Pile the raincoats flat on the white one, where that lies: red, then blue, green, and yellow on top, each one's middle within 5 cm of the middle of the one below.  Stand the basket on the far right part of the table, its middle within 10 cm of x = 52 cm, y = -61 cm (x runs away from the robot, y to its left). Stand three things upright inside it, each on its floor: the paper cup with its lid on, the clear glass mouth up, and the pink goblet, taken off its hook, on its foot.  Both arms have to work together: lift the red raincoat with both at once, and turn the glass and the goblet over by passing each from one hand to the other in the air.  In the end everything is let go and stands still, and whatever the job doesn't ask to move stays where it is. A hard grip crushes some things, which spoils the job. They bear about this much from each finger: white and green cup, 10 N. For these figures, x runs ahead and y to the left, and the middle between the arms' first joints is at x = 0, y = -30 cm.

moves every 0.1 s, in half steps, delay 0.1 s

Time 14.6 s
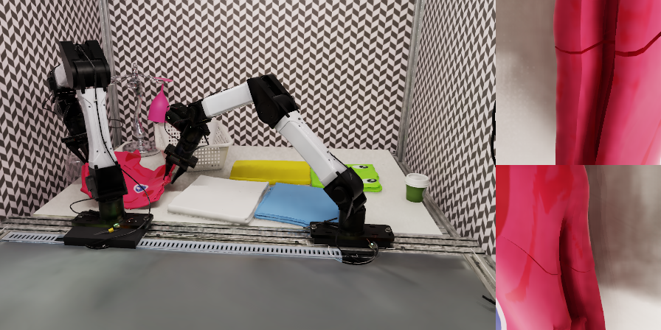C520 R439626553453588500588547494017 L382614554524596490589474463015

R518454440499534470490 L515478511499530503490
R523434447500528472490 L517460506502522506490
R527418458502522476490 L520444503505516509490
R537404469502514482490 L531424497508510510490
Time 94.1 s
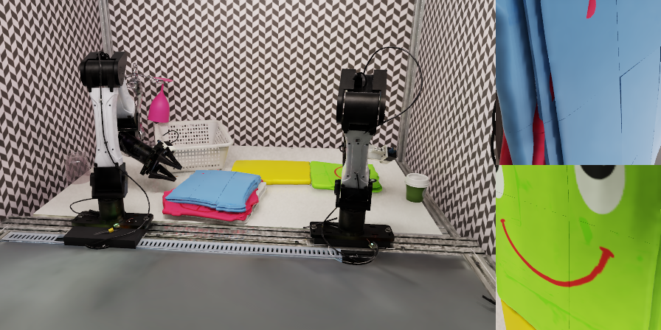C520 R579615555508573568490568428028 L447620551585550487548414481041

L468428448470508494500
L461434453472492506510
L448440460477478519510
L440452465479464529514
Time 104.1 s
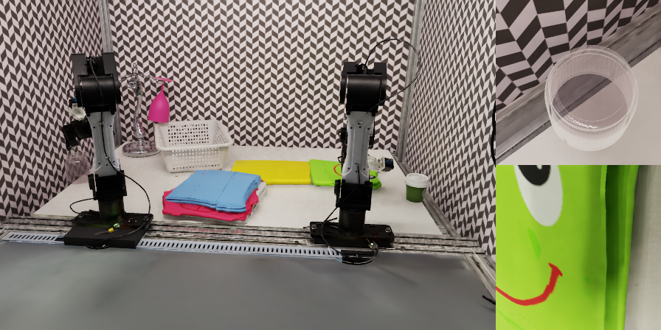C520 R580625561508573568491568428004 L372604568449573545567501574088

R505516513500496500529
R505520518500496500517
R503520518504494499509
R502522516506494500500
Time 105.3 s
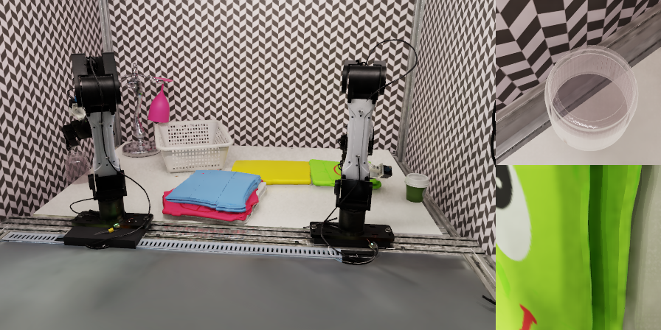C520 R581633566507574567492567427033 L372604568449573545567501574088

R500522506
R498518501
R497518493498498501467
R496520491496498501467
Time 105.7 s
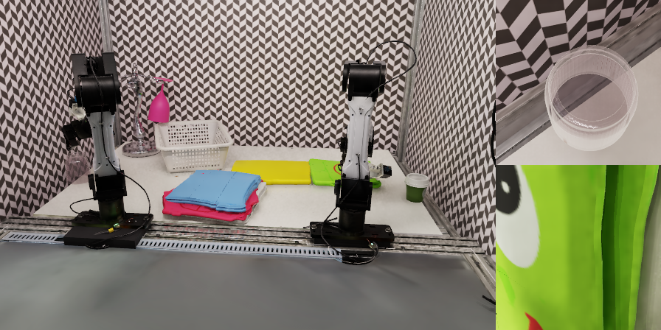C520 R582634568507572569492569428017 L372604568449573545567501574088

R496518491496498501484
R495520487494498502485
R494520485494498500485
R495498487492498501490
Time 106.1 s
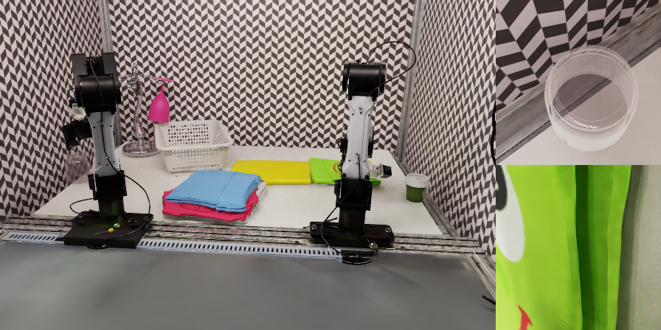C520 R582634569507570571493571430016 L372604568449573545567501574088

R495476487492498501490
R496456489492498501490
R498438494
R500444504
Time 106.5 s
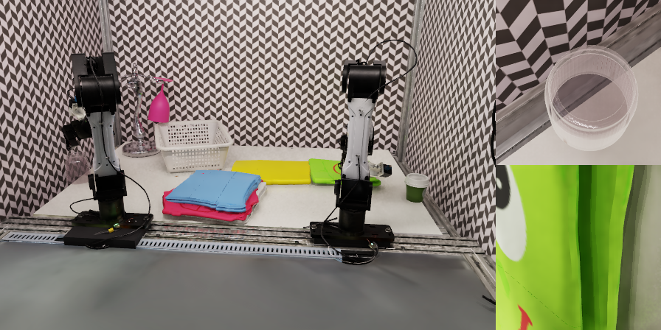C520 R581631566507574567492567427016 L372604568449573545567501574088

R501456508
R501470508
R502472512
R505466518509500496490
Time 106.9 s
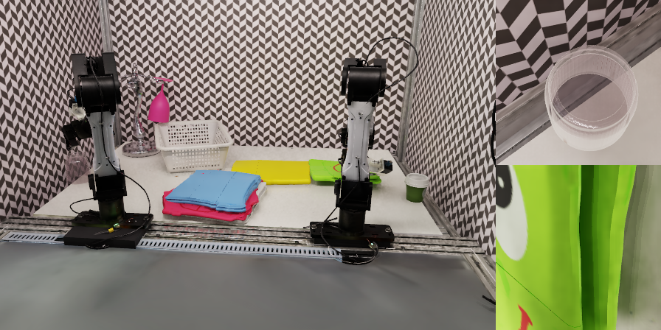C520 R581630565506576564491565424016 L372604568449573545567501574088

R505464519511500496490
R503466520512500498490
R503470520510498498490
R502480516508498499490
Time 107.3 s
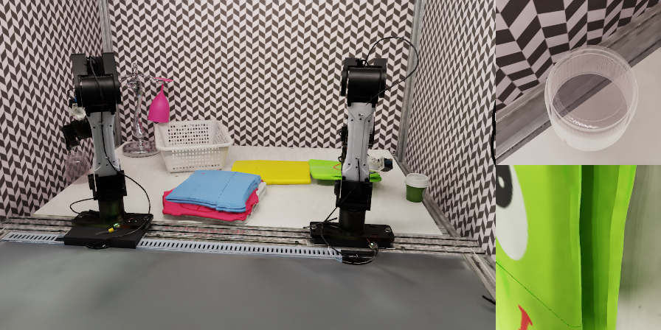C520 R581628566506575566492566425016 L372604568449573545567501574088

R502490510
R501496502
hold
hold
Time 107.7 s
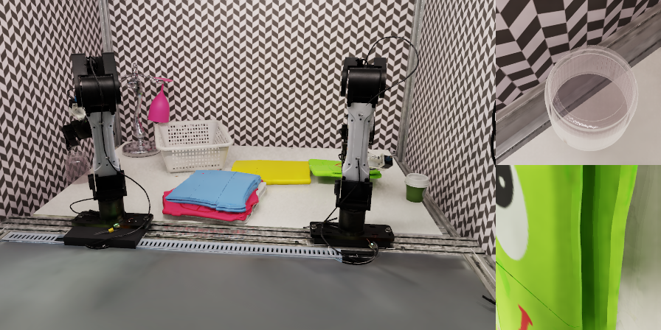C520 R581626567507574567493568427016 L372604568449573545567501574088

hold
hold
hold
R498458505
R498418507
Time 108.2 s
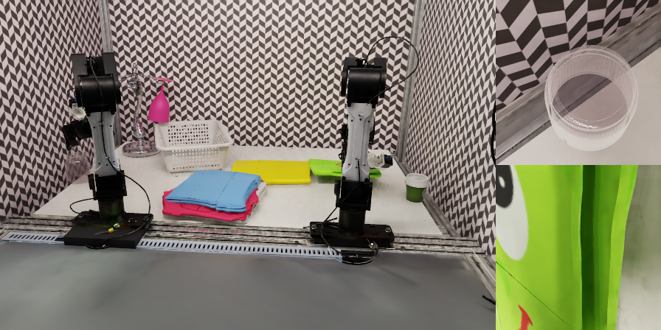C520 R581625568507573568493568427016 L372604568449573545567501574088

R499376513500494500490
R500362511496492500490
R496372501486488503490
R494384496480486503490
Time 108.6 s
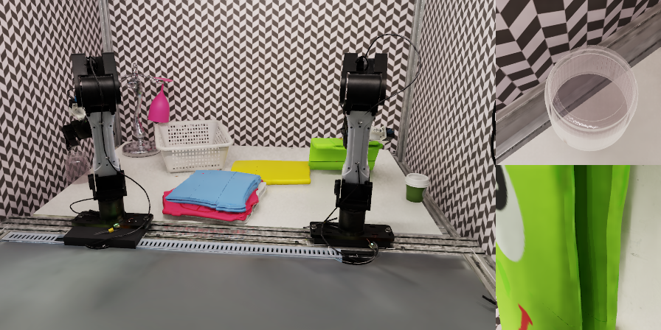C520 R582598575505567574497575433016 L372604568449573545567501574088

R483396489478482504490
R472404489480478503490
R436442479478466504490
R406476472478458504490
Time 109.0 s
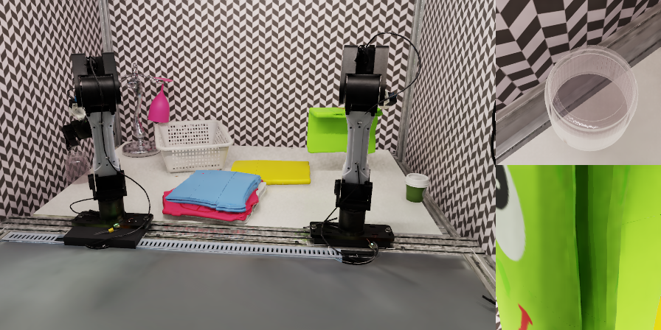C520 R580575577498567575505575434016 L372604568449573545567501574088

R366508461478448504490
R342518455482442503490
R335512454487440501490
R339502452494440500490
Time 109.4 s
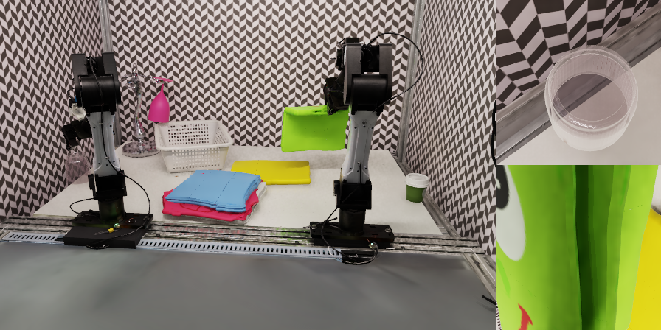C520 R555576572476572565525569432016 L372604568449573545567501574088

R342502455496442500490
R345504458496442500490
R345504463496442500490
R344504467496442500490
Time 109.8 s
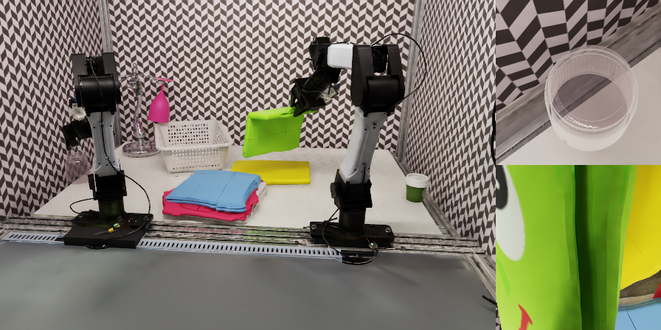C520 R528576565455572553546569445016 L372604568449573545567501574088

R344504472497442499490
R344504472497442499490
R343500474500448500490
R341498475500452500490
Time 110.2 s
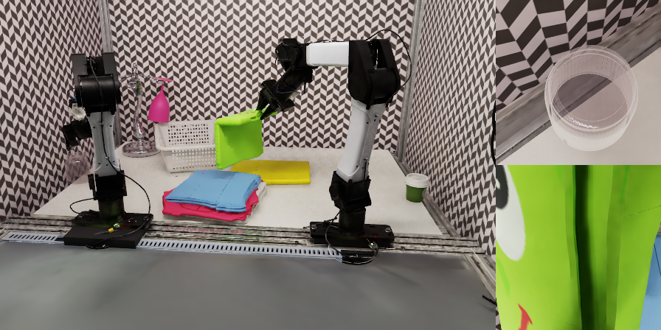C520 R505577560443573536561568459016 L372604568449573545567501574088

R341500475500462500490
R341500477501470502490
R344502478501482502490
R345504482501494502490
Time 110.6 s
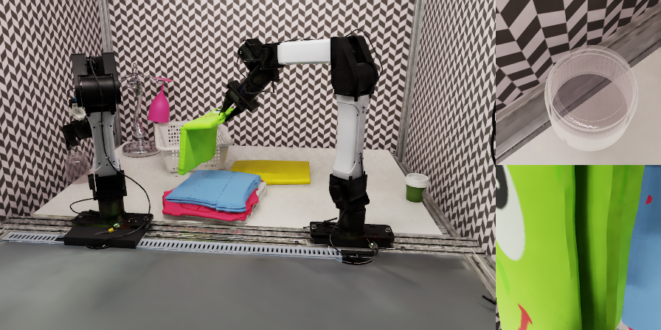C520 R475577553435573520570568477016 L372604568449573545567501574088

R358510486
R370514489500510500490
R433534491500514500490
R486550492500514500490
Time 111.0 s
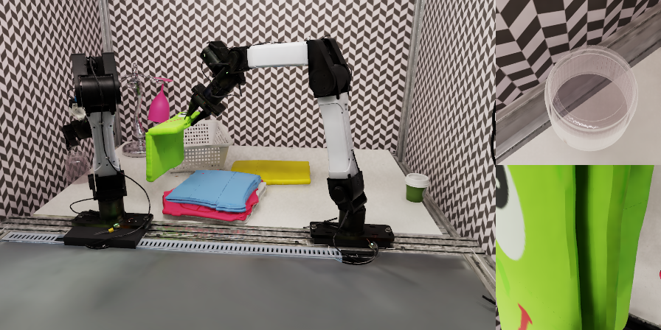C520 R454579547434573517570568481016 L372604568449573545567501574088

R551570487497514499490
R587570482500512500490
R604548480505510507490
R601528485509508512490
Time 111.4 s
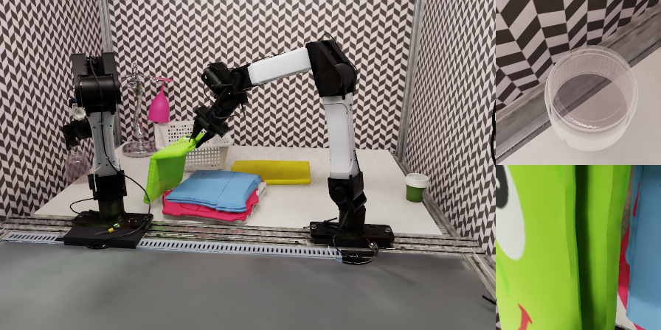C520 R466596540439578515574563475016 L372604568449573545567501574088

R595526485511506513490
R594536482508502510490
R598548476507500506490
R600552475504500505490
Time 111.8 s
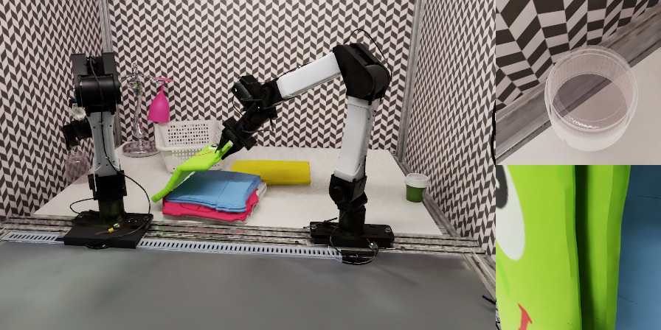C520 R482601537436575519571566475016 L372604568449573545567501574088

R591558474
R583564475
R555568481
R536568487
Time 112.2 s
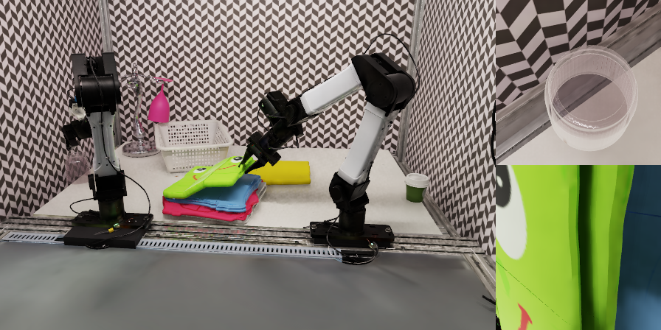C520 R499612532435573521569568475016 L372604568449573545567501574088

R512554493
R502542499
R496540501
R496542501
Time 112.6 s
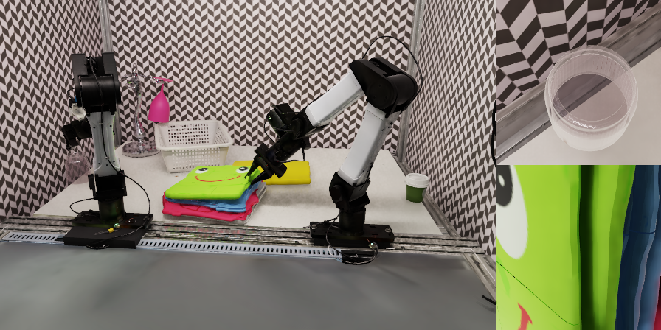C520 R500618532434572521568569477016 L372604568449573545567501574088

R497534499497500497514
R499522498
R503516497496500495520
R505518496495502493509
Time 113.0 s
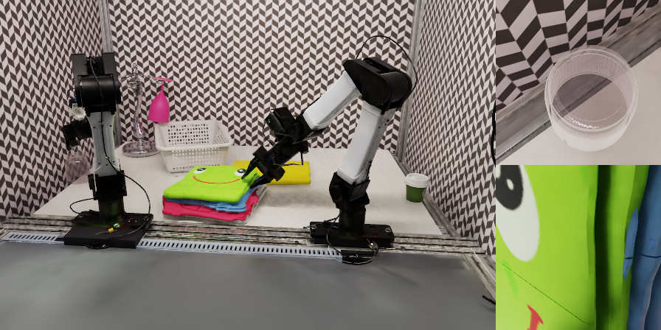C520 R499619533433571522567571478032 L372604568449573545567501574088

R516502492495502493508
R527486487493502494500
R537470484493502494507
R542464482493500492505
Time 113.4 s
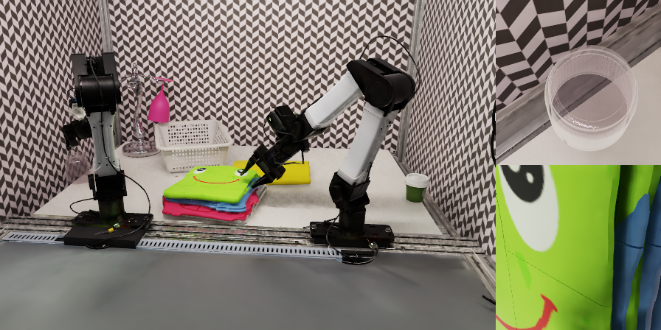C520 R500615532431569523566573480042 L372604568449573545567501574088

R536486482489500489500
R526512479486500486500
R519528478484500487500
R517528483487500488500
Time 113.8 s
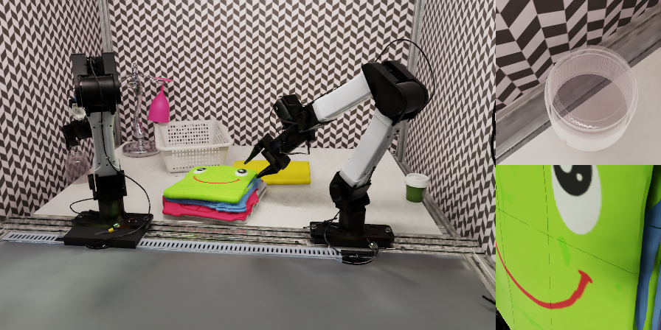C520 R503610532431568524566573481044 L372604568449573545567501574088

R515524488488502490500
R513522489489502489500
R512520491490502491500
R507514495493502494500
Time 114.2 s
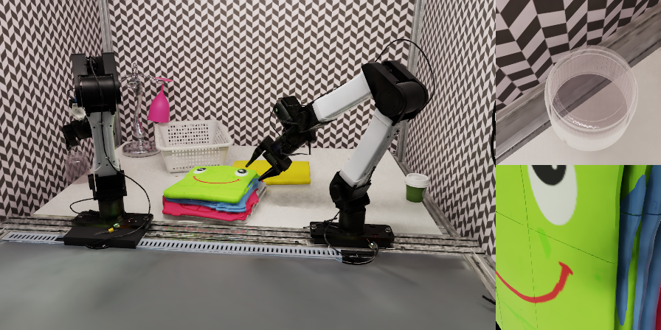C520 R504612530433571521568570478044 L372604568449573545567501574088

R504508499
hold
hold
R500498504
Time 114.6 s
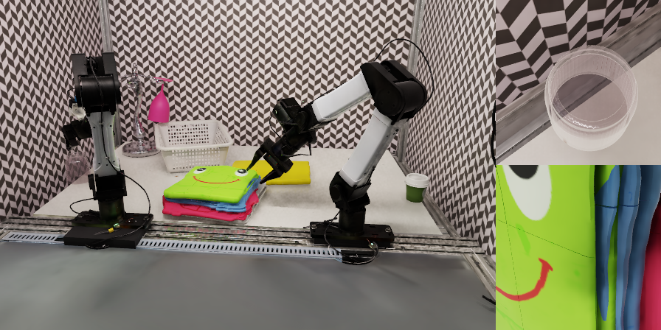C520 R504613530434573520569569477044 L372604568449573545567501574088

hold
hold
hold
R536502544502498499500
R571502586504494499500
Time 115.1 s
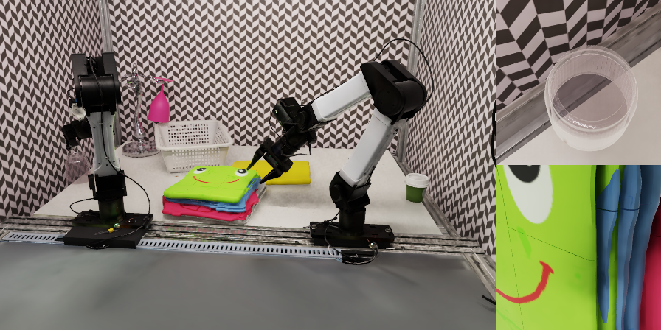C520 R506613531435573521569568476044 L372604568449573545567501574088

R598502617505488496500
R596502607507476497500
R589502594508468499500
R587502589506466500500
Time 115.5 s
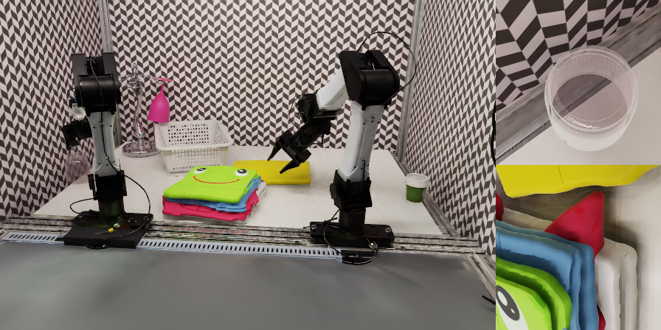C520 R525614556439575525571566474044 L372604568449573545567501574088

R585504588505466502495
R581502585505468502495
R578504577503470503500
R574504572501472502500
